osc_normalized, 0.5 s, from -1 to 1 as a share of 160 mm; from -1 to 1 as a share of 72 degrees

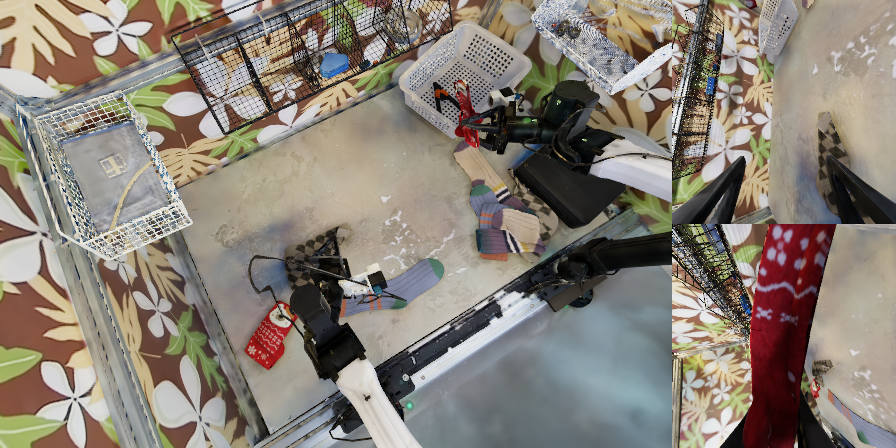R 416 -172 243, 66 71 -25, -27 -9 -96, 26. L 324 217 166, 69 -60 -40, -52 -2 -85, 83. Camera 207 288 856, 25 -14 -96, -50 -87 0

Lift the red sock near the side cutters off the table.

[0.652, -0.435, -0.116, -0.177, 0.146, -0.306, 1.00, -0.179, 0.639, -0.158, 0.124, 0.348, 0.281, -0.99]
